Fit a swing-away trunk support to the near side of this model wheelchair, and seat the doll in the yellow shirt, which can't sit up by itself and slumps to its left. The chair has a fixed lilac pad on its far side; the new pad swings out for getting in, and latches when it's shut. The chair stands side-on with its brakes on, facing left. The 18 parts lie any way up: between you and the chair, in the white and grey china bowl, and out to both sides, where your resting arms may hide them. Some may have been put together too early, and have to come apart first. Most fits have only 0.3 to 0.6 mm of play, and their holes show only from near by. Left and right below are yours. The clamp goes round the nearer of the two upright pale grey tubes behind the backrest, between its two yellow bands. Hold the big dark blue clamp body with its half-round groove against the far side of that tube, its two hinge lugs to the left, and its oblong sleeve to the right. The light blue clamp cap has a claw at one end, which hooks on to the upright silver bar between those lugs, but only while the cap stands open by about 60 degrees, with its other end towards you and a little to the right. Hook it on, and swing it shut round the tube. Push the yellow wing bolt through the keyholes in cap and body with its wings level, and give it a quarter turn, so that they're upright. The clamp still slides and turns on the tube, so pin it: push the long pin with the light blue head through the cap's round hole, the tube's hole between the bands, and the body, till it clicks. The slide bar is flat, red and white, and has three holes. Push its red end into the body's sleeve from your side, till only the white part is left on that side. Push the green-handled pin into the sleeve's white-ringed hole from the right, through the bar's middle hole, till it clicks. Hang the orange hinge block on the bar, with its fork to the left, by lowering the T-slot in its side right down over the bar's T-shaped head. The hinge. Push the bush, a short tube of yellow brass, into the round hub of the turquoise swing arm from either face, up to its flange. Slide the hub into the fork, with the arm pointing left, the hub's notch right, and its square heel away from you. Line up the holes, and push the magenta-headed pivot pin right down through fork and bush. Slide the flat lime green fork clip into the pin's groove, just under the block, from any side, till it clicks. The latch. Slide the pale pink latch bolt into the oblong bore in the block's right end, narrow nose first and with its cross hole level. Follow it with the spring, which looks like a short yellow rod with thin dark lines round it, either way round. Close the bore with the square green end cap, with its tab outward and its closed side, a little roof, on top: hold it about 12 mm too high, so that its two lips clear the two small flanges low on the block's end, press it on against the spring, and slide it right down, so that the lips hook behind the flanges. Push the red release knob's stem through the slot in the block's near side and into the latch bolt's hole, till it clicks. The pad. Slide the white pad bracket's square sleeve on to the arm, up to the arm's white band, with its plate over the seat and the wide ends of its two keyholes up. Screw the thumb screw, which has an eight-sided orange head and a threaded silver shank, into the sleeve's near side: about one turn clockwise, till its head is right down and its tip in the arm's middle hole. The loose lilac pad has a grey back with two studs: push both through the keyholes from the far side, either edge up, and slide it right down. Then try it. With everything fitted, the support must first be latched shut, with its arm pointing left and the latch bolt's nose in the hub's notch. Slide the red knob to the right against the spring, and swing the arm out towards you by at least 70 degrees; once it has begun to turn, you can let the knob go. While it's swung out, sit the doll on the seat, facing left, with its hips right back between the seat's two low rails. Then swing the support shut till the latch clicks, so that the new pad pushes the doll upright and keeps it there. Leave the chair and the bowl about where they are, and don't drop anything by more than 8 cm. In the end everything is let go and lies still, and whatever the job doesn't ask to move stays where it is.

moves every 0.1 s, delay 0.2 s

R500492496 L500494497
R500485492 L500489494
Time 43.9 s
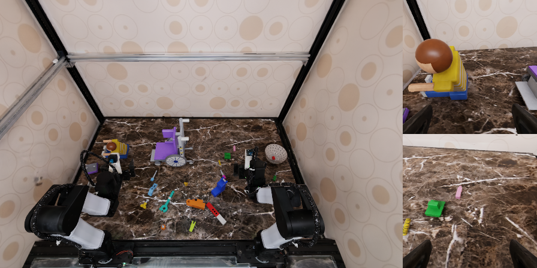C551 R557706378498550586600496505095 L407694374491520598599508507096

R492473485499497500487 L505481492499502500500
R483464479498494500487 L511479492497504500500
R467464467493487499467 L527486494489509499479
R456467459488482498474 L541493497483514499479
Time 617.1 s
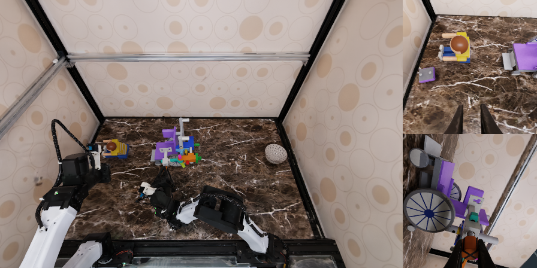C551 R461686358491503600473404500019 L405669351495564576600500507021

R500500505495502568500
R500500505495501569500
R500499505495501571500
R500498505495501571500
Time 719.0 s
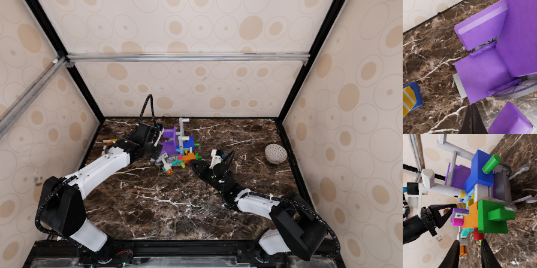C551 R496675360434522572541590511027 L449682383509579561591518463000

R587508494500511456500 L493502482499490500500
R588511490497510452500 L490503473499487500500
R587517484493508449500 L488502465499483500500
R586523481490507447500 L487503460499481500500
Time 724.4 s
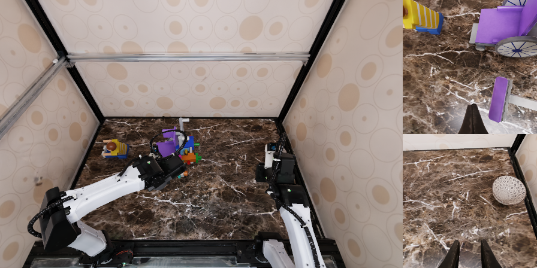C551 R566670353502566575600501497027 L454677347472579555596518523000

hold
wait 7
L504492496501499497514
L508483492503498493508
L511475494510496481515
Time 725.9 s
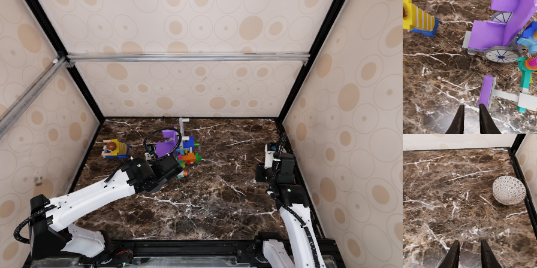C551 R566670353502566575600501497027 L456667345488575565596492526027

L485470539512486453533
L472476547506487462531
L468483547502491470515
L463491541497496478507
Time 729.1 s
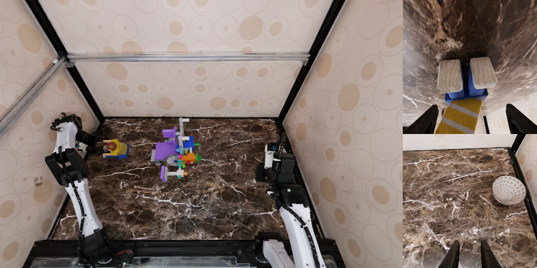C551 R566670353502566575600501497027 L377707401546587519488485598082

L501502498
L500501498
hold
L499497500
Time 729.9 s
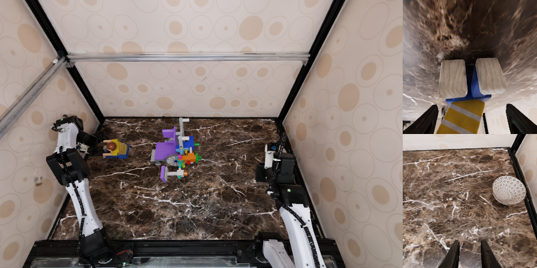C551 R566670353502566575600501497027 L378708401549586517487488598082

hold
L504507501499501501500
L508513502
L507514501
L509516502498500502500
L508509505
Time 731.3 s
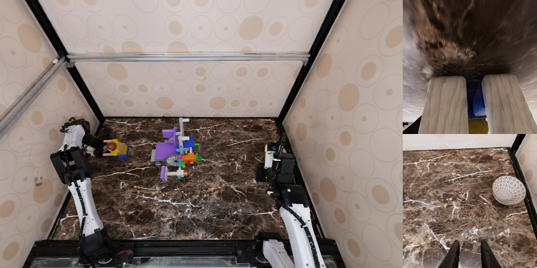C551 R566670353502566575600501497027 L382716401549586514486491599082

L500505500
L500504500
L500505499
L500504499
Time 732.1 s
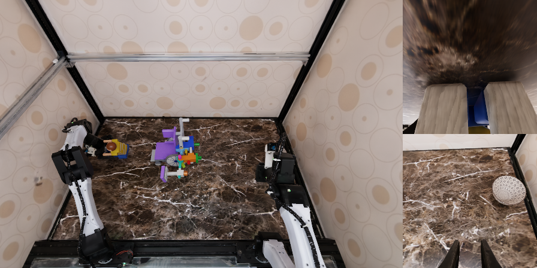C551 R566670353502566575600501497027 L383718401547587513487492599082

L500499500501500500460
L500498500501500500460
L500497501501500500460
L500497501501500500460
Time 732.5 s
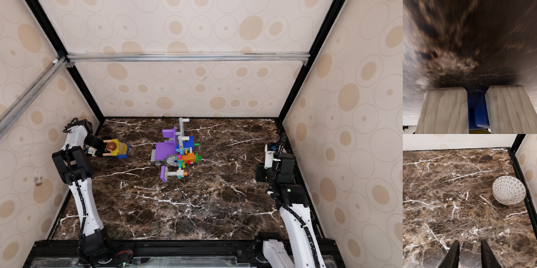C551 R566670353502566575600501497027 L383719401547587513487492599063

L500497501501500500460
L500497501
L500497501
L500497500
L500497500
L500497501
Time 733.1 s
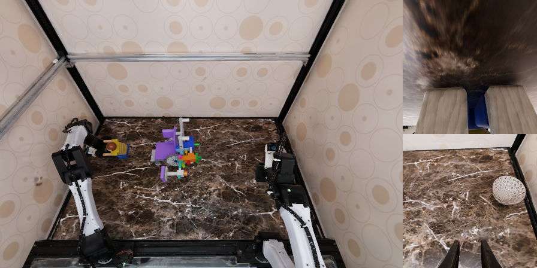C551 R566670353502566575600501497027 L383719401547587513487492599063

L500498500
L500497501
L500498500
L500498500
L500498501
L500498500
L500498500
L500498500
L500498500
L500498501
L500498501
L500498501
L500498501
L500498500
L500498501
L500498500
L500498500
L500498500
L500498500
hold
L502490498
L504481496
L507468492
L510459488
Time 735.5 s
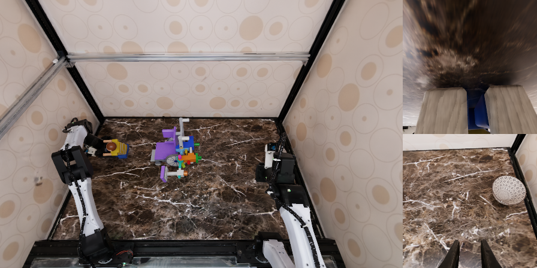C551 R566670353502566575600501497027 L383717401546588514487491599063

L520455485
L530456483497501498490
L545467484496502497490
L554477485495503497490
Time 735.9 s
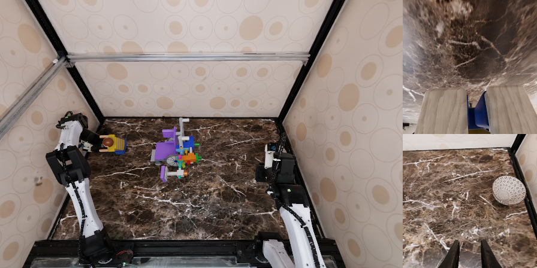C551 R566670353502566575600501497027 L386701399545588517488487598063

L557488487495502496490
L555494490496501497490
L547500495498499497490
L541503500500498498490
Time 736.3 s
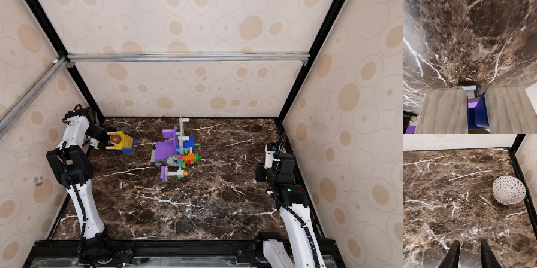C551 R566670353502566575600501497027 L401694395547588512493490599063

L534505505501497498490
L530506507501497498490
L523506508501497498490
L518506507501497498490
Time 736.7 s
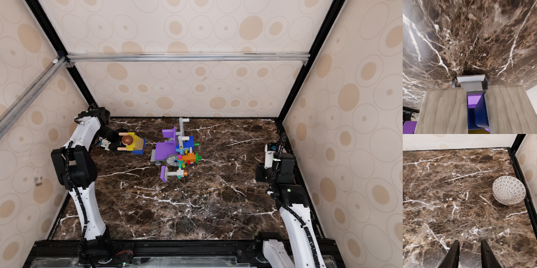C551 R566670353502566575600501497027 L416693392547588510495492600063

L511505506501497498490
L507503505500497498490
L504502504
L504502503
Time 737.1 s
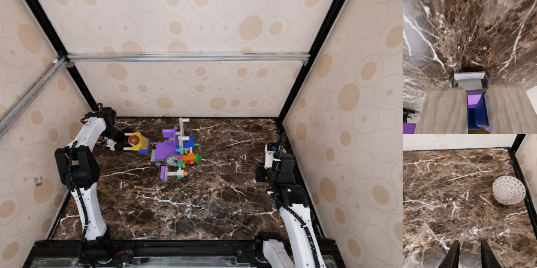C551 R566670353502566575600501497027 L419694393547588511493492599063

L504502503
L504502503
L504502503
L503503501
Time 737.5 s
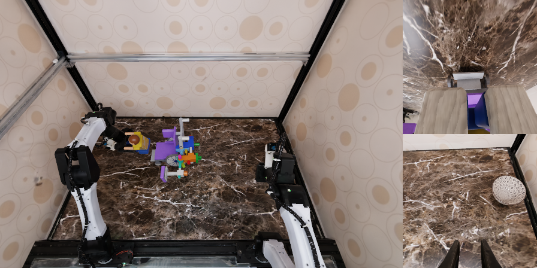C551 R566670353502566575600501497027 L419694394547588511492492599063

L502503500
L501503500
L500502500
hold
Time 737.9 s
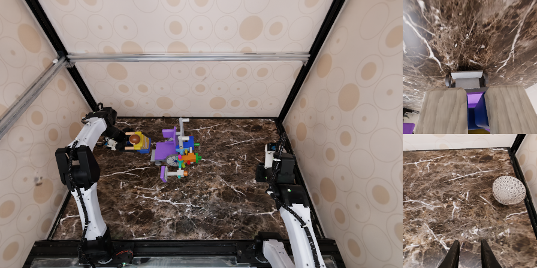C551 R566670353502566575600501497027 L420694394548587512491491599063

hold
L502502500501500500490
L503503501502500501490
L507503501504500501490
L509499502506500501490
L512496503508499501490
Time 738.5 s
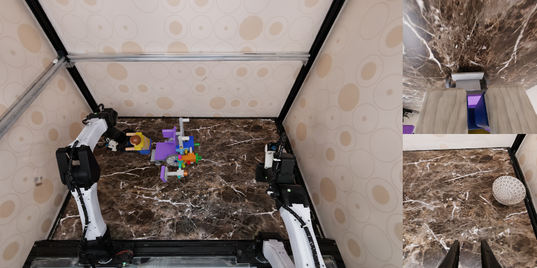C551 R566670353502566575600501497027 L421697394548587511491492599063

L513494505509499501490
L519496507508499501490
L524499509506499501490
L527501509505498501490
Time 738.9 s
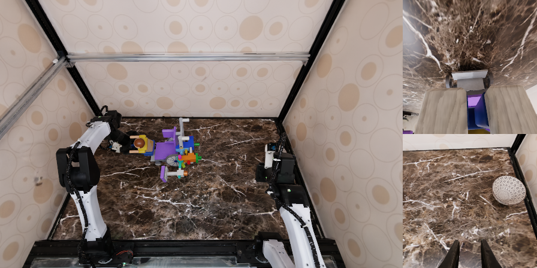C551 R566670353502566575600501497027 L426697393549586515492488599063

L528502507503498501490
L525500507503498502490
L523498508503497502490
L520499508503497502490
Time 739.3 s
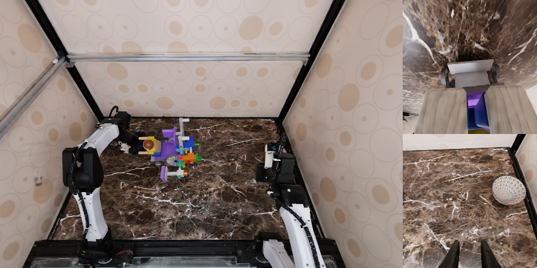C551 R566670353502566575600501497027 L436699393550586515493487599063

L517501508503497503490
L513502507503497503490
L510502507503497503490
L506503506502497503490
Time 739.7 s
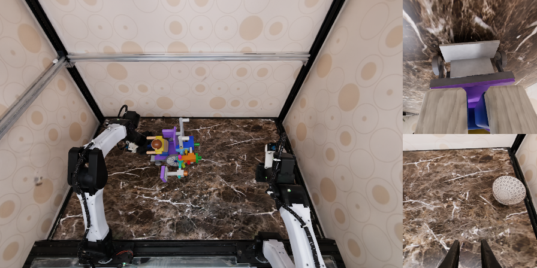C551 R566670353502566575600501497027 L446699394550585516493486599063

L503502507502497503490
L499502507502498503490
L497502507502498503490
L495502507503498503490
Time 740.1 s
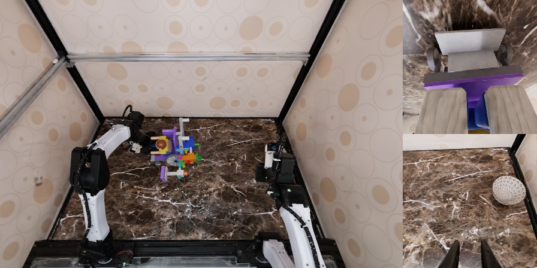C551 R566670353502566575600501497027 L449699393550585516492486599063

L496502507503498503490
L496502506503498503490
L495502505502499503490
L496501504502499503490
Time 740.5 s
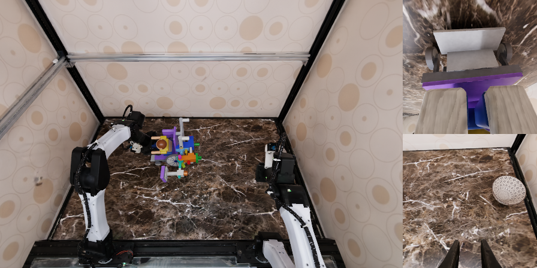C551 R566670353502566575600501497027 L449699394550585517491486599063

L497500503
L498500503
hold
hold
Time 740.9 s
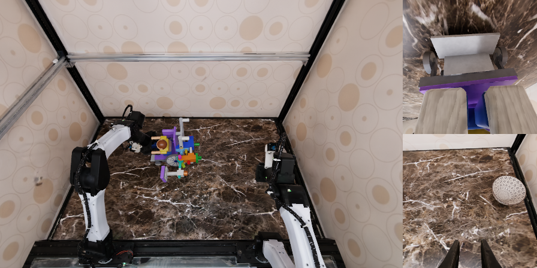C551 R566670353502566575600501497027 L448700395547586518491484598063

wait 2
L503501500499500499490
L505504500
L506506500
L507508500
L507509500
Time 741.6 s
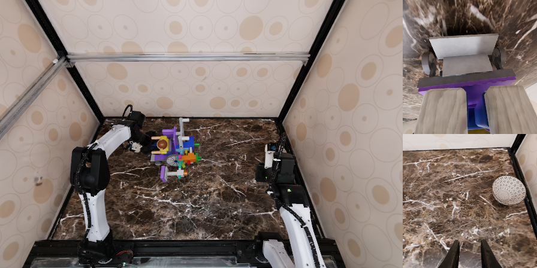C551 R566670353502566575600501497027 L448700395547586519491484598063

L507510499
L507511498
L506513498497499499490
L507514497496500499490
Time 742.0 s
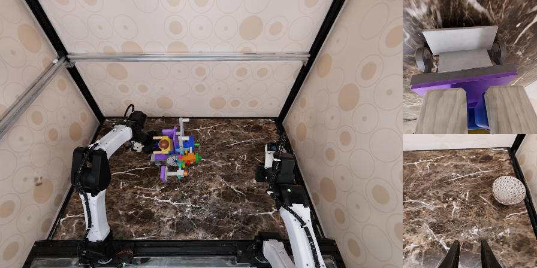C551 R566670353502566575600501497027 L450699396548586520491482598063

L508514497496500499490
L509514496496501499490
L510513497497501498490
L509512497497501498490
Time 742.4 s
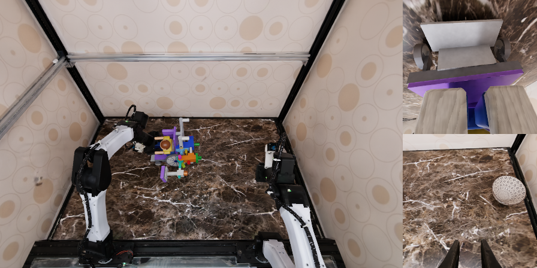C551 R566670353502566575600501497027 L452700395548586519491483598063

L508512497497501498490
L508512497497501498490
L508512497497501498490
L508512497497501498490
L508512497497501498490
L508512497497501498490
L508511497497501498490
L507509497497502498490
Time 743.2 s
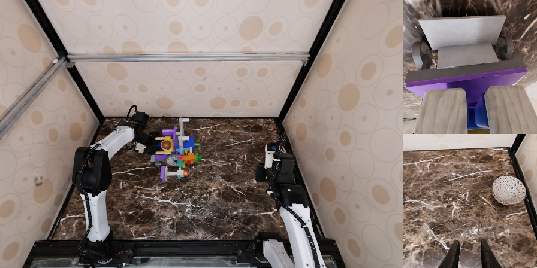C551 R566670353502566575600501497027 L452700395548586519491483598063

L507505497498502498490
L507501497499502498490
L507501497499502498490
L504501498499501499490
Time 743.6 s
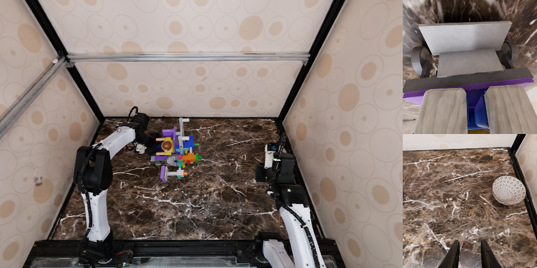C551 R566670353502566575600501497027 L452702395548586518490484598063

L501501499500500500490
L500501500
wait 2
L501501500500500500514
L501501500500500500512
L500501500500500500511
L493503499
L493503499
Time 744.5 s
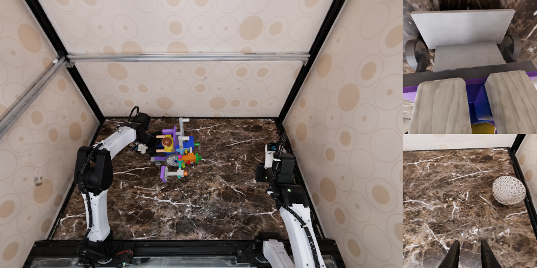C551 R566670353502566575600501497027 L454702395549585519490484598074

L494503499
L494502499
L494502499
L494502499
L495502499
L496502498
L496501499
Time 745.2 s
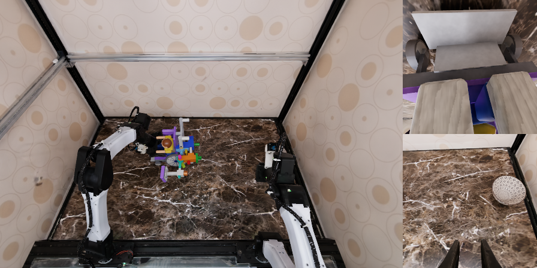C551 R566670353502566575600501497027 L454702395549585518491484598074

L497501500
L497501500
L497501500
L498500501
L498500501
L498500501
L498500500
L498500500
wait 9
R487500503498494498495 L493489499
R475500505495487496495 L487478497
R456499507492477493490 L479458494
R445497508490470491490 L477439493
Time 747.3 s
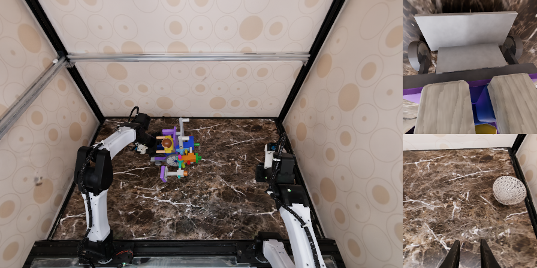C551 R563670353499566575600500501023 L452702395548586517490486598074

R434496508487464487490 L474422486511509503500
R428495507484459485493 L472414477518516508500
R423494506484457484494 L472428465524525516500
R423497504483456483495 L472443463528531522500
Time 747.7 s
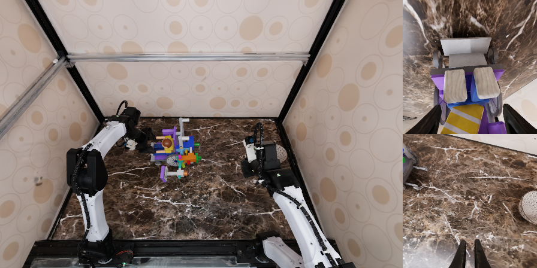C551 R546668358484574566595493531010 L442690393543588519491483598074

R424505497483456484500 L473465461528535528500
R426510493482456484500 L472478465528537532500
R431517485483458485500 L471484470528537534500
R434520481483459486500 L470482475530538535500
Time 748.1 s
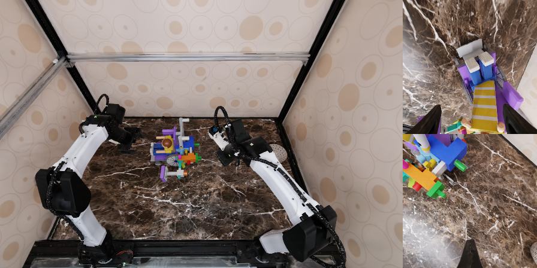C551 R519664364471584545571487569000 L431675379530591529523463590074

R444525476484464488500 L469481477531538536500
R452527475485468489500 L467480478532538537500
R466530475487475491500 L469480481530536537500
R474531477489480493500 L471480485529535536500
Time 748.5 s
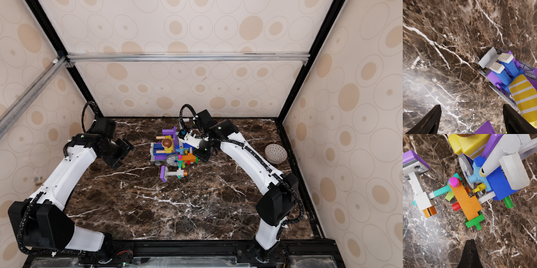C551 R494669363469593522534490593000 L419675363510590543569463562074

R485529482491487495500 L477479491527532533500
R490525487494492497500 L481480494526530530500
R494518490495495498500 L488480498523527526500
R496516491495496499500 L492479501521524522500
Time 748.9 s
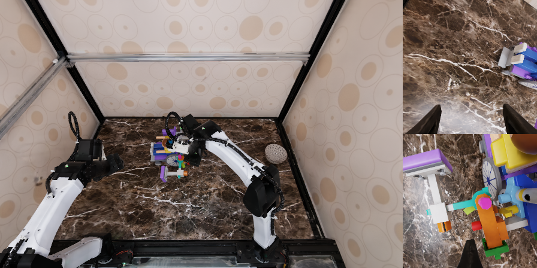C551 R488675360471595512520494598000 L408675352497581559593480532074

R497513491495497499500 L497479506519520518500
R497513490495497498500 L500479508517516514500
R498513490495497498500 L505480510514513508500
R498513490495497498500 L507479512512510504500
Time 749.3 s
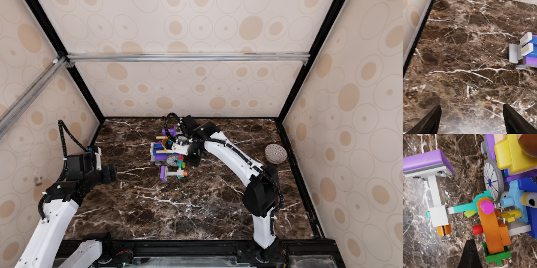C551 R487676360471595512519493598000 L404675349493574567599495516074

R499512491495497498500 L508480513511507501500
R499509494496498498500 L509481513510506499500
R500505496 L509482512509505498500
R501502497 L509482512509505498500
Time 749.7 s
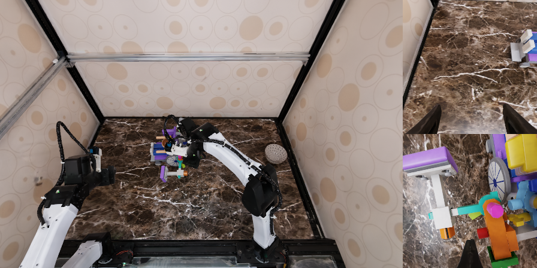C551 R487678359471595509517496598000 L403674349492571570599502510074

R502499498 L508483510509504498500
R501498499 L507486508507504499500
R501498499 L505489506505502499500
R500498500 L503494503
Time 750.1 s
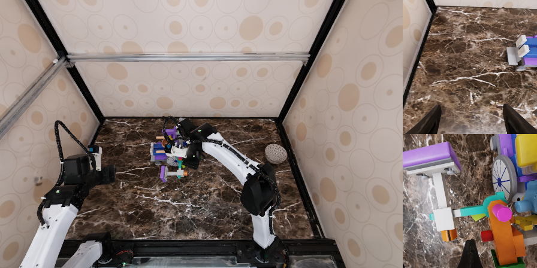C551 R487680358472596507516498599000 L404672350494568574600500508074

R500498501 L502497502
R500498501 L501498501
R500498501
R500498501
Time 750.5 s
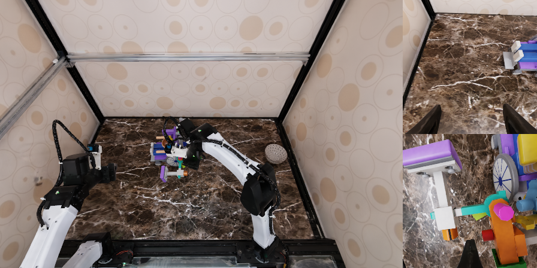C551 R487680358473596506516498599000 L405670351495565576600500506074

R500498501
R500498501
R500498501
R500498501
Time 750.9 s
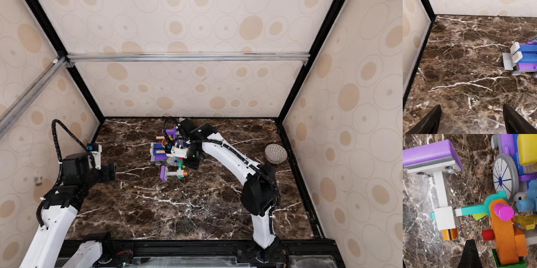C551 R487679358472596507516498599000 L405670352496565576600499506074

R500498501
R500498501
R500498501
R500498501
R500498501
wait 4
R499503501
R498506501
R496512502
R494517503
R491524502
R489529501
R485526499499502500500
R482522498499506499500
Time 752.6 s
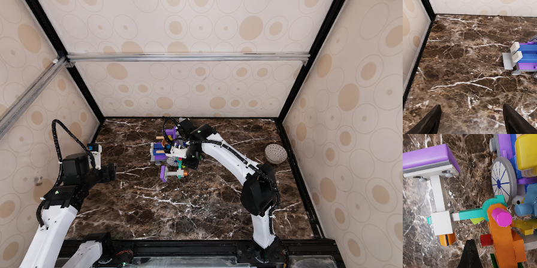C551 R486681359471595508516497599000 L405670352496565576600499506074

R480517497499510499500
R481514497499514499500
R482512501499517499500
R482510506500518499500
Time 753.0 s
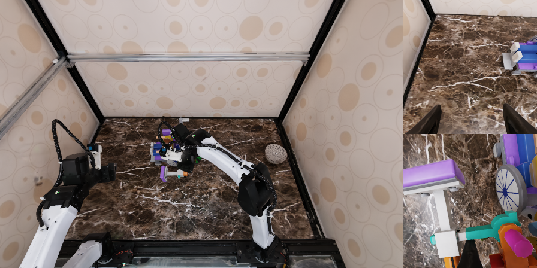C551 R480684357471595508519497598000 L405670352496565576600499506074

R481509511500519500500
R482508513501519500500
R485508514500518500500
R487507514501517499500
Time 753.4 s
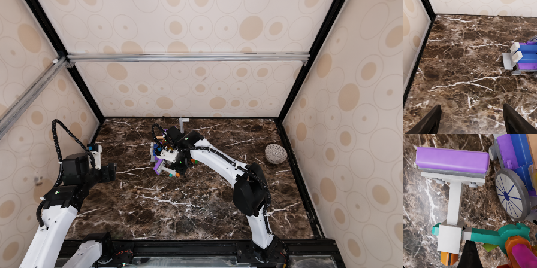C551 R475685357473596512532498595000 L405670352496565576600499506074

R490508513500516499500
R492508513501514499500
R493508512501512499500
R494508511501510499500
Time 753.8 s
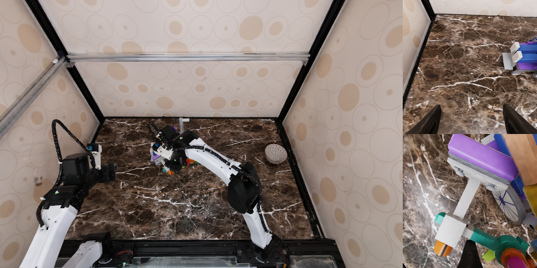C551 R471685359474595515546499589000 L405670352496565576600499506074

R496508510501508499500
R496508510501507499500
R496508510502506499500
R497508510502505499500
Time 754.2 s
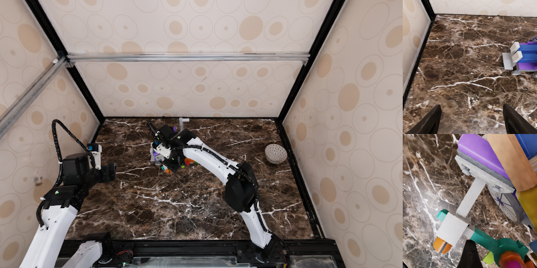C551 R470685360475596515551500586000 L405670352496565576600499506074

R497508510503504499500
R497508510503503499500
R497508510503503499500
R497508509503503499500
